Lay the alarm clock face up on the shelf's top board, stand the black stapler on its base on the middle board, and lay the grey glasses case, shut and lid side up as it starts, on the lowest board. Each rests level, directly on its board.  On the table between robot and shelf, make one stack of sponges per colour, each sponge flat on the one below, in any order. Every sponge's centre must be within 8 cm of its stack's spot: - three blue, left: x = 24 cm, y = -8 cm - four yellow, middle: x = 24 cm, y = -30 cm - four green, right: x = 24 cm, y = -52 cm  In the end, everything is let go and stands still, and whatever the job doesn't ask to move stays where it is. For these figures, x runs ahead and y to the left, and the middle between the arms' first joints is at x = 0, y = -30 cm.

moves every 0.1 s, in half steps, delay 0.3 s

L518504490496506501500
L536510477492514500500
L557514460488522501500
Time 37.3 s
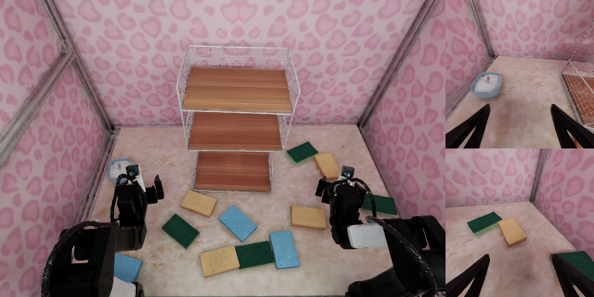C550 R599695375534530589594490467094 L429693376490531594599495512095

L570512449486526501500
L564512457486524501500
L566510456488526501500
L567510452488526503500
L569508451490526502500
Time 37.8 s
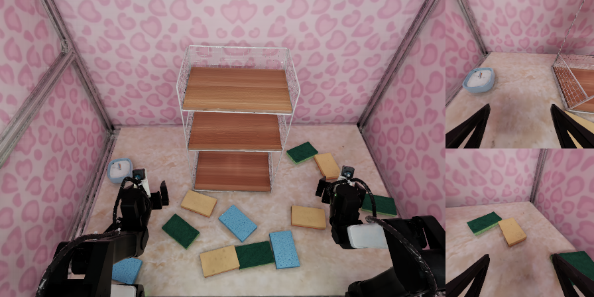C550 R599695375534530589594490467094 L437694371498536593600496503095

L570500449492528502500
L570500449492528502500
L561504453492524502500
L564504448493526504500
L566506446493526504500
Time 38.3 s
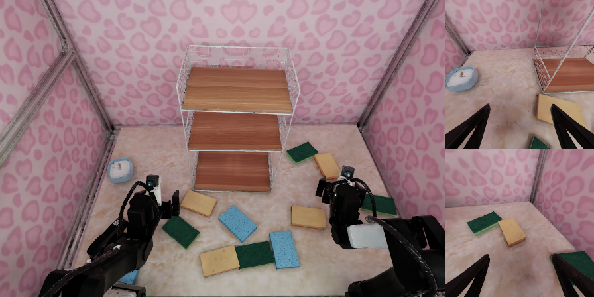C550 R599695375534530589594490467094 L450693363513539591599496487095

L553506453495522503500
L550504451495520503500
L552506449495520503500
L543506455497516503500
L545504453497516503500
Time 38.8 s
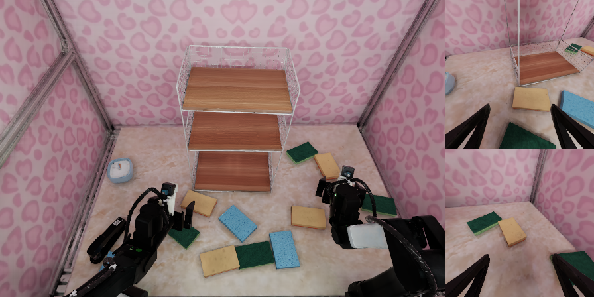C550 R599695375534530589594490467094 L464691354530540587595496469095

L544506451497516503500
L534504461497512503500
L536504459498512500500
L539504454496512501500
L553502443498518500500
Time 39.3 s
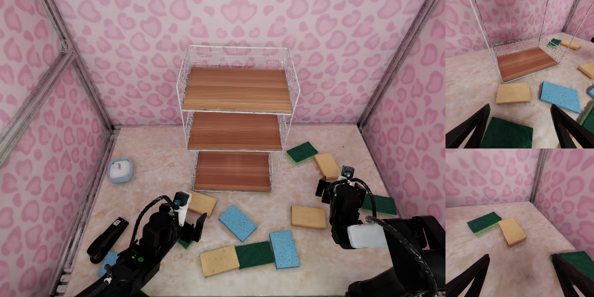C550 R599695375534530589594490467094 L475690344542541581589498454095

L554500440500518498500
L547500444500516498500
L545502447498514498500
L544504449498514500500
L544504449498514500500
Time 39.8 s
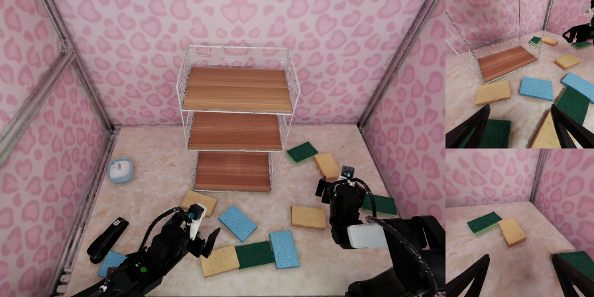C550 R599695375534530589594490467094 L486690333554542573581498441095

L542502451500514498500
L543500453500512498500
L542496458501512496500
L544492459501512494500
L544486461502512491500
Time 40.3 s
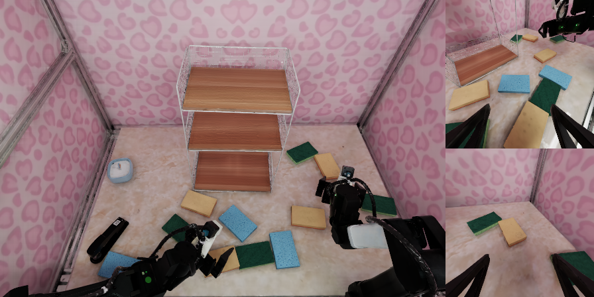C550 R599695375534530589594490467094 L497691321564543563570498429095

L546484461502512489500
L548478460502512489500
L549478462502510489500
L549476462499510488500
L547474465499510488500
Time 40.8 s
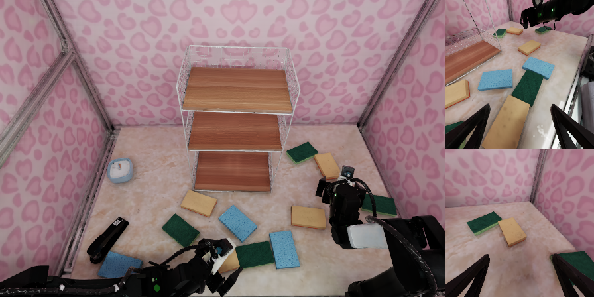C550 R599695375534530589594490467094 L504696310570548553560500420095

L547474465499510488500
L547476465499510488500
L545478463499510488500
L543480463499510488500
L543478463499508488500
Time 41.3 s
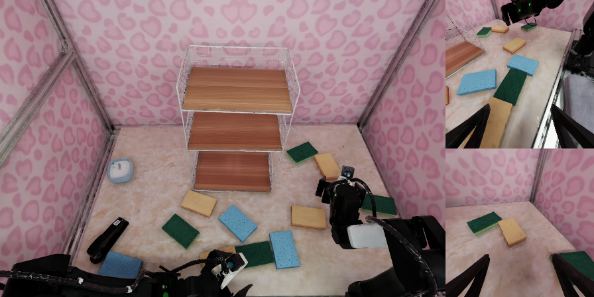C550 R599695375534530589594490467094 L511698301575549545551500414095

L545478465499508488500
L543478465500508490500
L541478466500508490500
L539480466500508490500
L539482466498508490500
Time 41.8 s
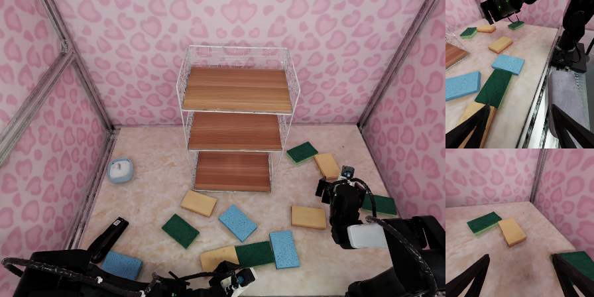C550 R599695375534530589594490467094 L517700292578550537543500410095

L538484467498508490500
L538482467498508490500
L537482465498508490500
L537484465498508490500
L536484467498508492500
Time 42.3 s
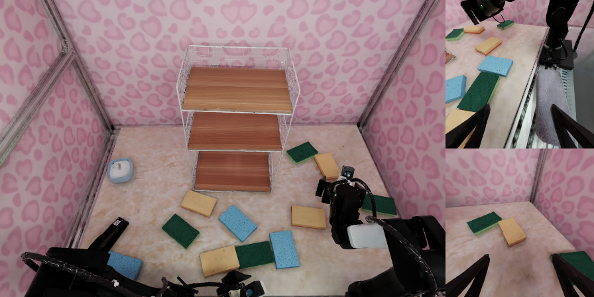C550 R599695375534530589594490467094 L521701285580551531536501407095

L536486467498506492500
L536484467496508493500
L534486468496508493500
L526484478496504493500
L525486476496504493500
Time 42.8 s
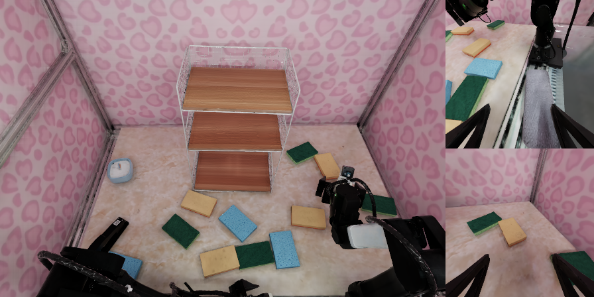C550 R599695375534530589594490467094 L526702279582552526529501404095

L523486476496506493500
L526488478496506493500
L523486482496504493500
L522486481498504492500
L524486478498504492500
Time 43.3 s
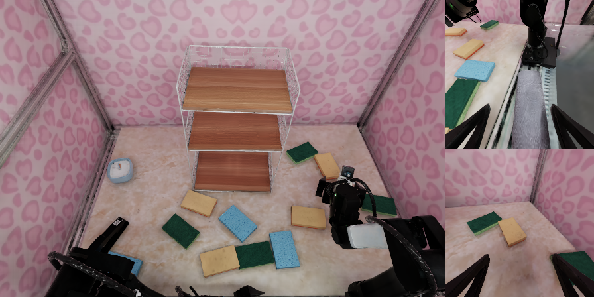C550 R599695375534530589594490467094 L528703275582552523526501403095

L523488476499506494500
L523486482499504494500
L520484487498502492500
L516484490496502493500
L514486491497502495500
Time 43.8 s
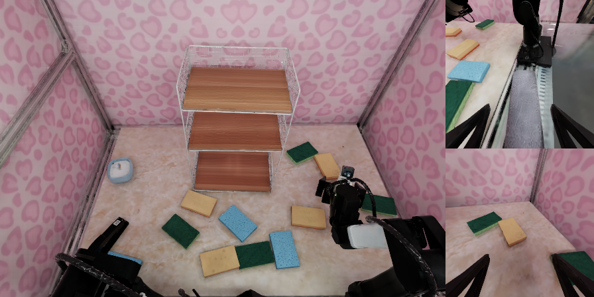C550 R599695375534530589594490467094 L530704273583552521524501403095

L513486493497502495500
L513486493499502494500
L511488493
L509492496
L505496497
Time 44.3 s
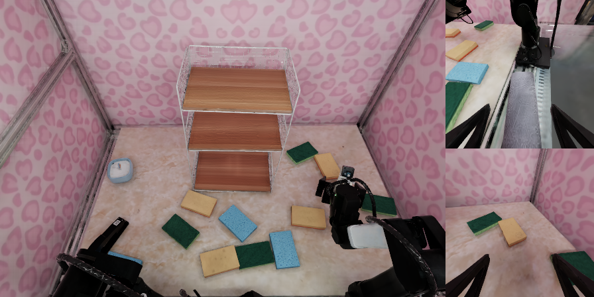C550 R599695375534530589594490467094 L531703272583552520523500403095

hold
hold
hold
L502506500499502496500
L506512499498502492500
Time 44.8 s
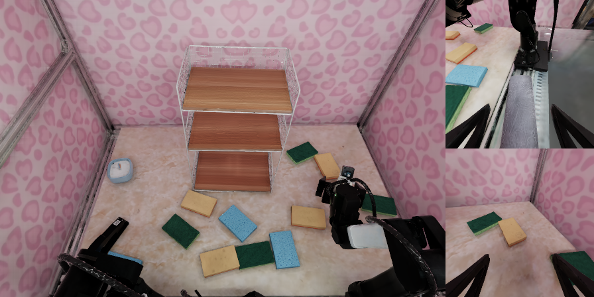C550 R599695375534530589594490467094 L532702271584550519523499403095

L504520499498502492500
L500526502499502494500
L495530505
L494532508
L491534506
L490534509502500502500
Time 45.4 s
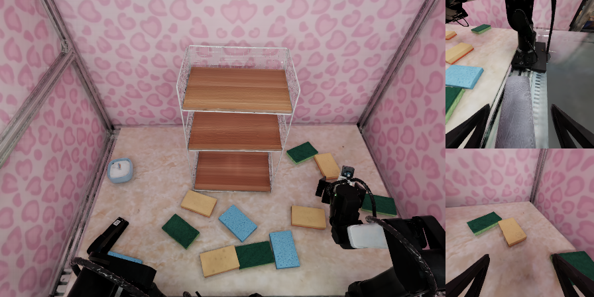C550 R599695375534530589594490467094 L534705270586547517521497402095

L492524508
L490520509
L488522509
L484528510501498504500
L484524510
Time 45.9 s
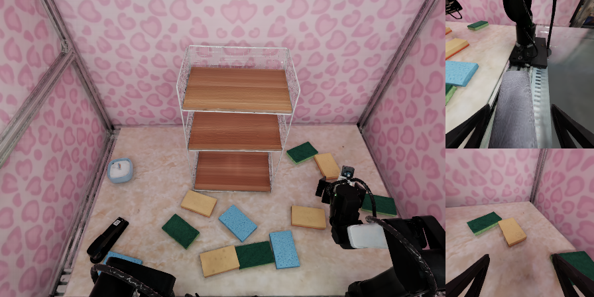C550 R599695375534530589594490467094 L534710270587547516520497402095

L486522509501498506500
L484522512502498508500
L482528510502498510500
L482528510502498508500
L484524512502498508500
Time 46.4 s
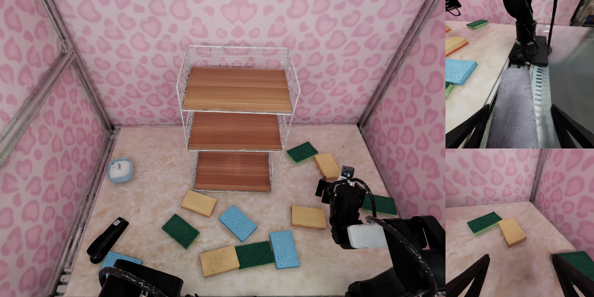C550 R599695375534530589594490467094 L534712270587547516520497402095

L484520512501498506500
L486514511
L486514511
L484514512501498506500
L484514512501498506500
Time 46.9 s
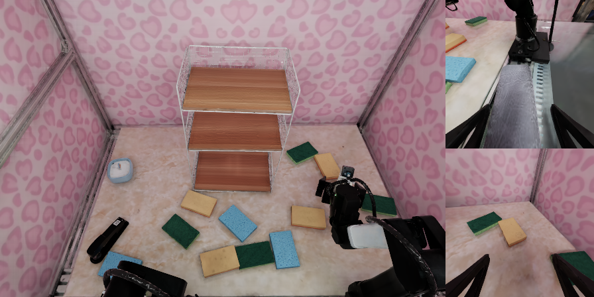C550 R599695375534530589594490467094 L533714270586548516520498402095

L486512509
L491508506
L497504503
L498502502
hold
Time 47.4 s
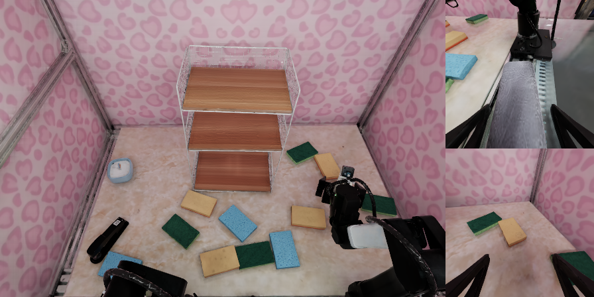C550 R599695375534530589594490467094 L532715271585550517521498402095

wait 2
L498502500502500502460
L498502500502500502460
L498502500502500502460
L498502500500500502460
L498502500500500500460
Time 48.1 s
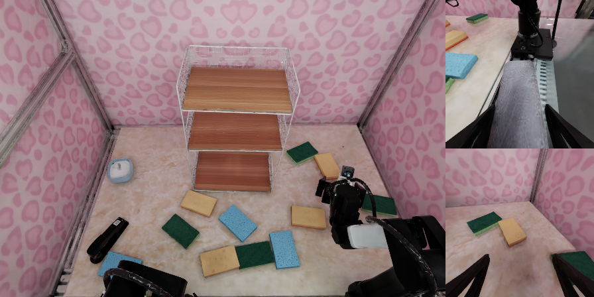C550 R599695375534530589594490467094 L532716271585550517521498402070

L498502500500500502460
L498500500
L496498501501500504490
L492498502501500506490
L490498502502500510490
L489492505502500510490
L491488504502500510490
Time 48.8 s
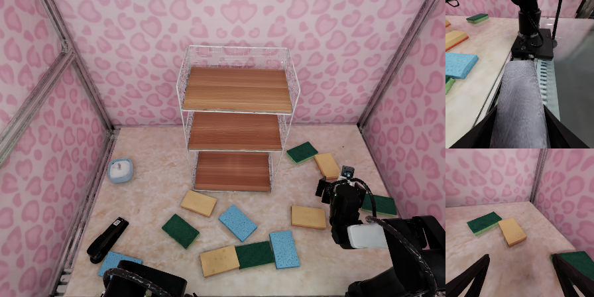C550 R599695375534530589594490467094 L532716271585550518521499402063

L496472519501498504490
L502456534500494498490
L506452554499488494490
L508448564497486488490
L509454568497484488490
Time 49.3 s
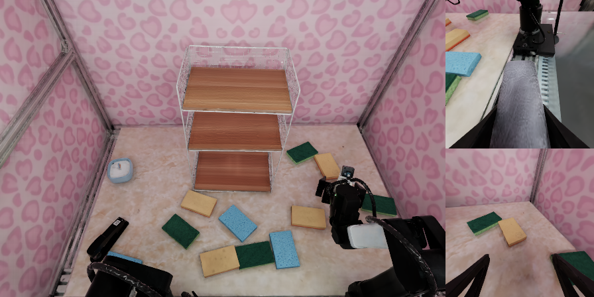C550 R599695375534530589594490467094 L529714273582555519521501402063

L505460569499484488490
L505462565499484488490
L505464565499484488490
L503462565499484488490
L503462565499482488490
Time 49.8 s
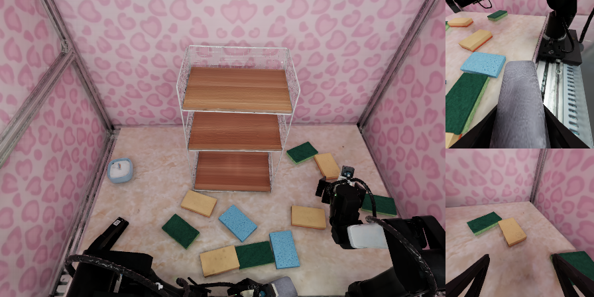C550 R599695375534530589594490467094 L528710288578555529533502406063

L504458561499482488490
L508458560501482487490
L511454559501482485490
L514450560502482483490
L518444561502482481490
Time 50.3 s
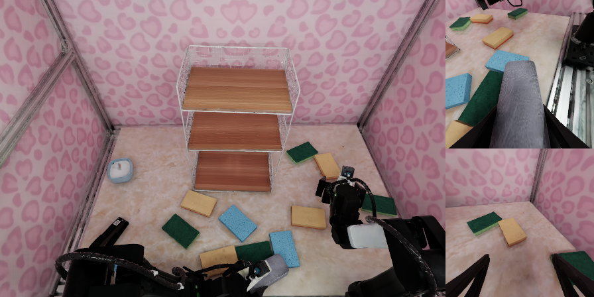C550 R599695375534530589594490467094 L524710301573556539546502411063

L518444561504482481490
L518442560504482481490
L518444560504480481490
L516448560504480483490
L516448560504480483490
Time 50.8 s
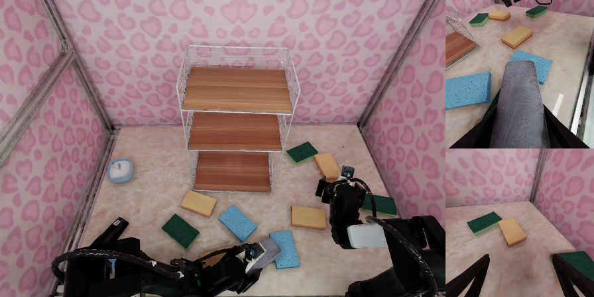C550 R599695375534530589594490467094 L521709312567557548557503418063

L514452560504478483490
L512458561505478485490
L510462559505478485490
L510468559505478487490
L509468557503478487490
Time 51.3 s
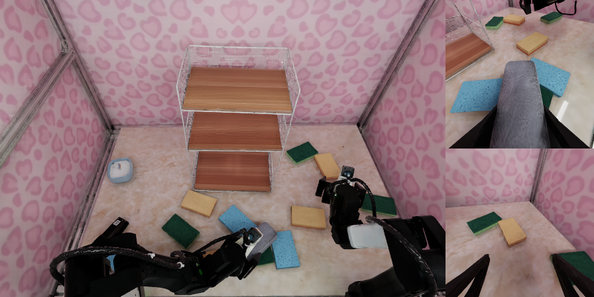C550 R599695375534530589594490467094 L520706322562555555565502424063

L509468557505480487490
L509466557505480485490
L509468557505480485490
L511466557505480485490
L513464557507480484490
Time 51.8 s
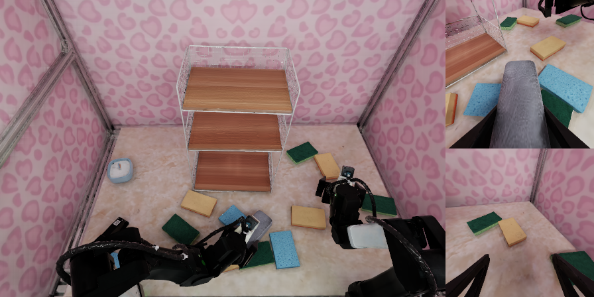C550 R599695375534530589594490467094 L518706331556555562573503432063

L513464555507482486490
L510468553505482487490
L510468551505482487490
L510470551505482487490
L511470540505486487490
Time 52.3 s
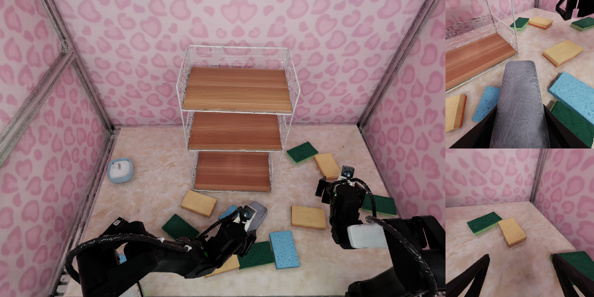C550 R599695375534530589594490467094 L517705339550555567579502439063

L511472539506486488490
L512470534508488488490
L512470536508488488490
L511470532507488486490
L512468534507488486490
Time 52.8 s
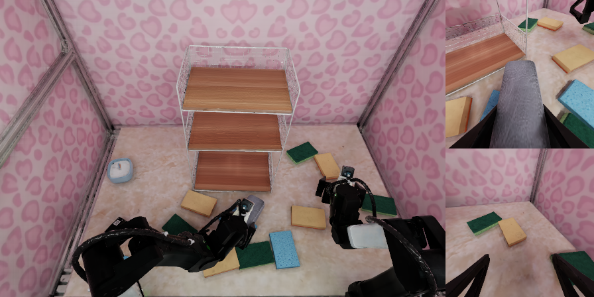C550 R599695375534530589594490467094 L516706344546555570583502444063

L514466536507488486490
L515466538507488486490
L514468534507490486490
L513470528508492488490
L513470522508494488490
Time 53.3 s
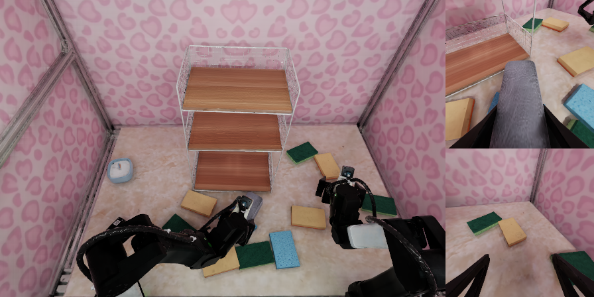C550 R599695375534530589594490467094 L516706347543555572585502447063

L515470521508494488490
L515470521508494488490
L515470521508494488490
L514470517506494488490
L511476512506496488490
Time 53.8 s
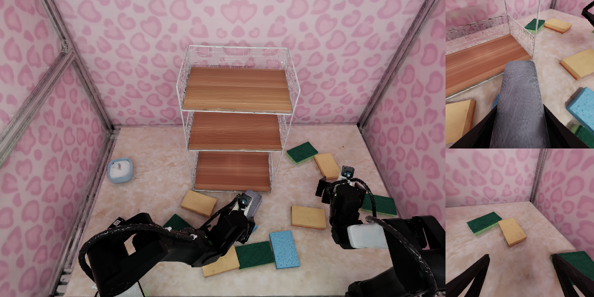C550 R599695375534530589594490467094 L515705348542555572586502449063

L508484508504498491490
L503492503
hold
hold
L500504498
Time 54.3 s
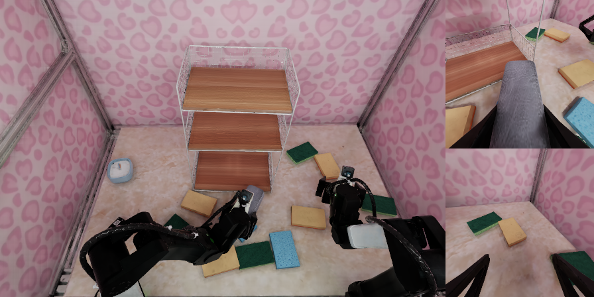C550 R599695375534530589594490467094 L517702351543550575587499451063

L499504496
L497506497
L498506498
L498506498
L497506497
L499504496
L499504496
L499504496
L499504496
L500504498
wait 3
L497502515498496502490
L493502530498490502490
L491500549498486502490
L493492561500482500490
L496484563502482498490
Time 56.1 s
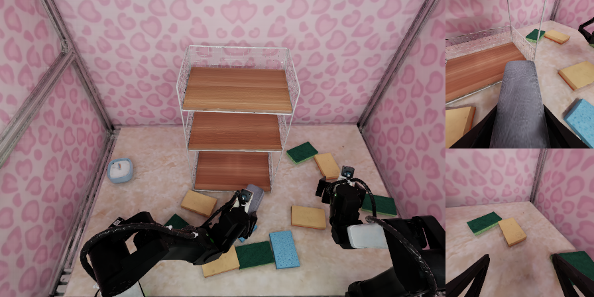C550 R599695375534530589594490467094 L517702352542550575587499451063

L495486561502480498490
L491490560502480500490
L491494560502480500490
L489496558502480500490
L490498556502480500490
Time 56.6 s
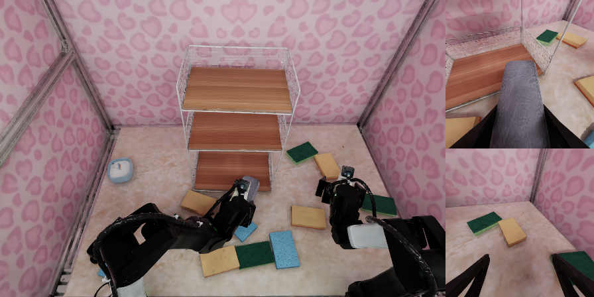C550 R599695375534530589594490467094 L516703362535551579591499460063

L490498554502480500490
L490500554502480500490
L487502552500480500490
L487502550500482500490
L486504548500482500490
